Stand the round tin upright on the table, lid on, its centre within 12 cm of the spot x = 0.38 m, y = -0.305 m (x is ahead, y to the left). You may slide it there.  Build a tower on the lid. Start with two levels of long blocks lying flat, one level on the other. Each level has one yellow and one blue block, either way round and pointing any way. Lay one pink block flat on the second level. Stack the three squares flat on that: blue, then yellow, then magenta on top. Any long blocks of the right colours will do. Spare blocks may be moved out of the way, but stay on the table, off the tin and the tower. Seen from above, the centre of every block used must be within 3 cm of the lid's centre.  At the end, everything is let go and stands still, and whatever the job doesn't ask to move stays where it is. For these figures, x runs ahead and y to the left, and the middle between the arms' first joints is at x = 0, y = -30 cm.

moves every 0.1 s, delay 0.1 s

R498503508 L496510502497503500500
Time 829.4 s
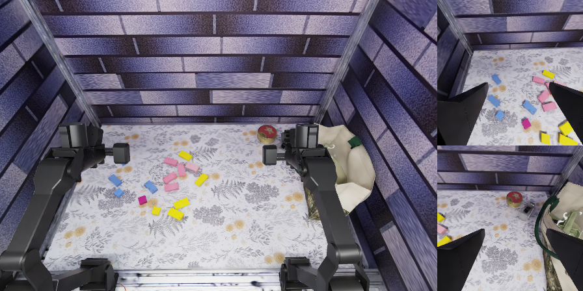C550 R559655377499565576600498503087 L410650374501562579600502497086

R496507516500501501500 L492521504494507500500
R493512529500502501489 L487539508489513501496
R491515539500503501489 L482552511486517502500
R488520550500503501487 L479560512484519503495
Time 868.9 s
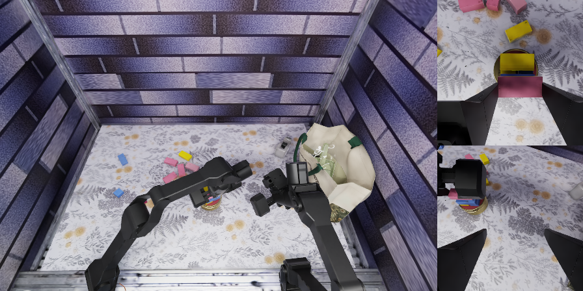C550 R541681350467577555586501552082 L495698357482594530589502546056

L495511511
L498510504
L500507500500500500518
L501503500500500500518
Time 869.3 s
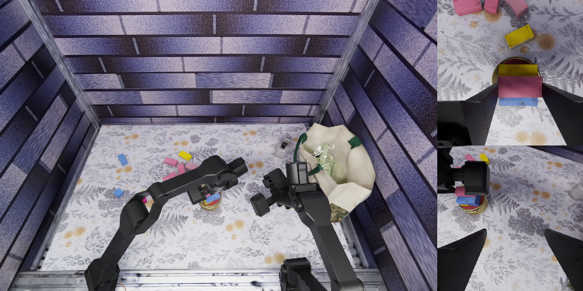C550 R541681350467577555586501552082 L493702361482594530589502546059

L500489500500500500512
L500476500
L489461501500504500500
L478453501500508500500
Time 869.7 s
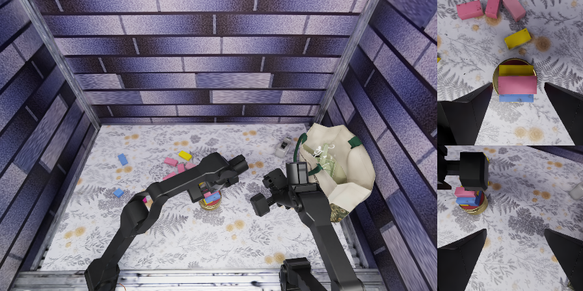C550 R541681350467577555586501552082 L492694360482594530589503545074

L456470504500515500494
L439489505501521500494
L430504506500524501494
L432502507501524500500
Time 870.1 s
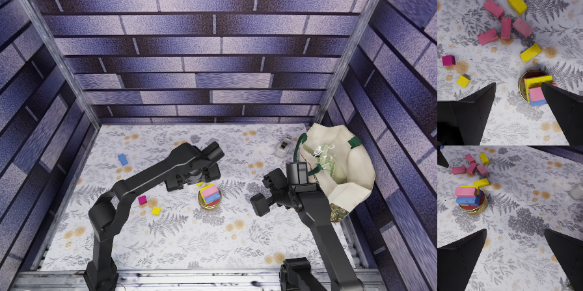C550 R541681350467577555586501552082 L470686363491594533598502521067

L431500505501523500494
L430502505501523501500
L431501504500524501495
L431500505500524501495
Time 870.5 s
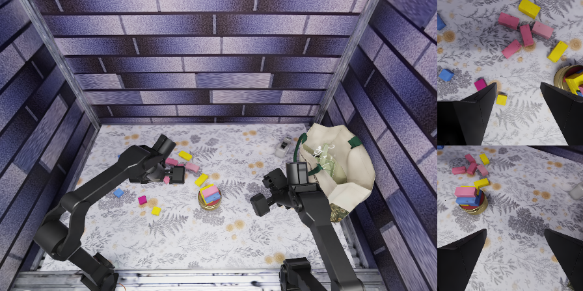C550 R541681350467577555586501552082 L446686364501594533600502493060

L431503505501524501500
L431505505501524500500
L435519505500522501494
L438530505500521501494
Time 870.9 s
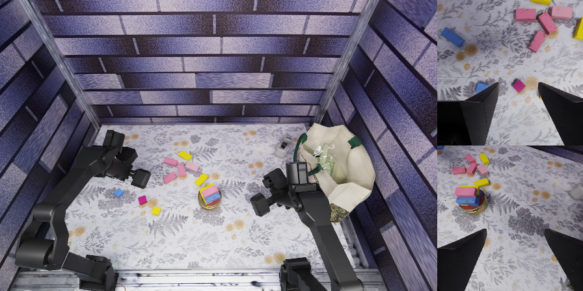C550 R541681350467577555586501552082 L418688366513594531592500462055

L450544504500517500494
L459549504500514500500
L474542502500510500500
L481530501500507500500
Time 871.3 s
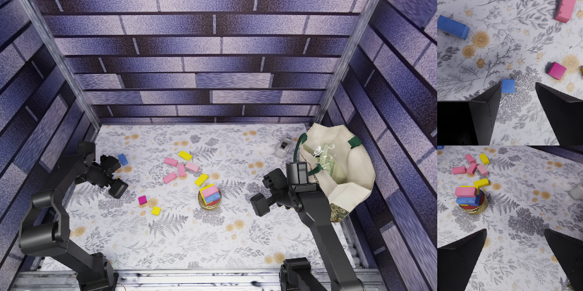C550 R541681350467577555586501552082 L397707367520594527580500440048

L491514501500503500500
L497505501
hold
hold
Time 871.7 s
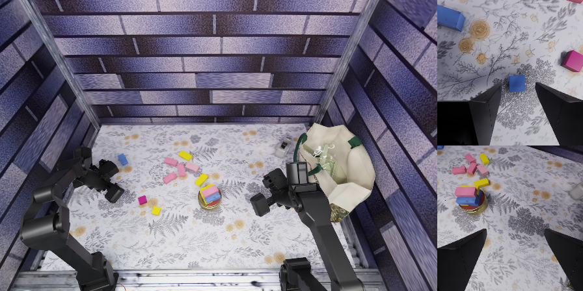C550 R541681350467577555586501552082 L395710367521594526579499438048

hold
L500506500501499500500
L499512500
L500518499500498500500
L499520499
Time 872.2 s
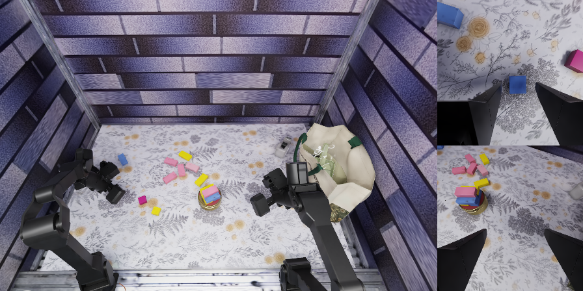C550 R541681350467577555586501552082 L395714368521594527579500439048

L499517499500499500489
L500512499500499499489
L500506500500499500480
L500503500500500500487
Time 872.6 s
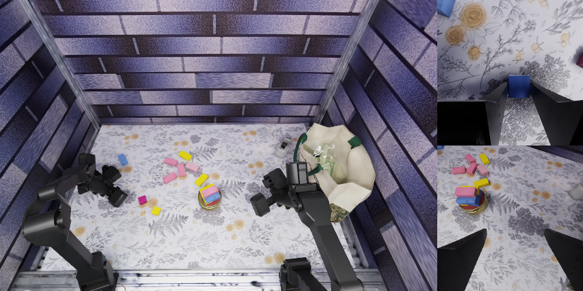C550 R541681350467577555586501552082 L395719367520594527580500441031

L500501500500500500491
hold
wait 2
L501489499500500500506
L501478498
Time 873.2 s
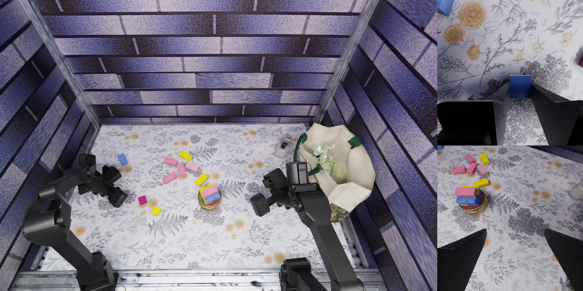C550 R541681350467577555586501552082 L395719367520594527581500441025

L519471498500503500500
L538472496500506499500
L556478494500508499500
L562485493500508500500
